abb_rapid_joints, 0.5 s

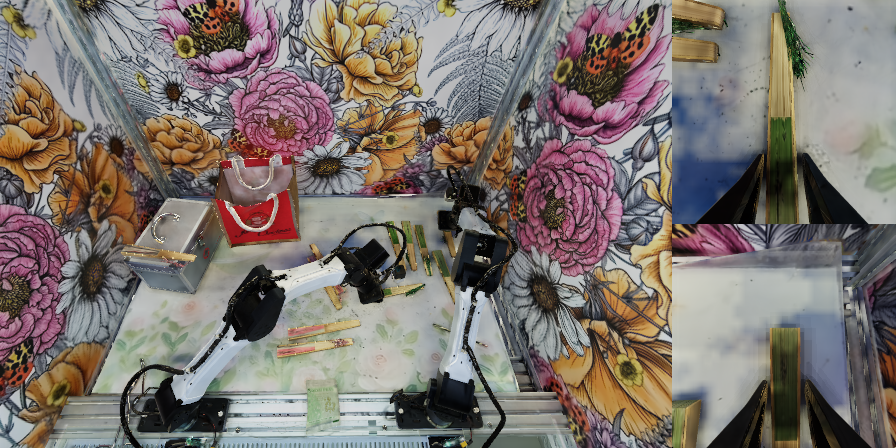R joints -18 148 121 -31 -9 -14, 598 -470 15, 56 -3 -83, -3 -100 1, 39. L joints -53 146 122 -42 12 22, 316 -190 14, 8 -45 -89, -98 -19 0, 40. Camera -134 -59 878, 65 -1 -76, -1 -100 0
T_ROB_R: MoveAbsJ [-17.6,147.5,121.2,-30.5,-8.9,-14.1], vmax, fine, tool0;
T_ROB_R: g_MoveTo 38.9;
T_ROB_L: MoveAbsJ [-53.4,145.8,122.1,-41.6,11.6,22.5], vmax, fine, tool0;
T_ROB_L: g_MoveTo 39.9;

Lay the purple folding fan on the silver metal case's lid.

T_ROB_R: MoveAbsJ [-17.5,146.2,126.8,-35.4,-11.1,-14.2], vmax, fine, tool0;
T_ROB_L: MoveAbsJ [-53.4,143.6,126.6,-46.7,12.3,21.8], vmax, fine, tool0;
T_ROB_L: g_MoveTo 38.8;
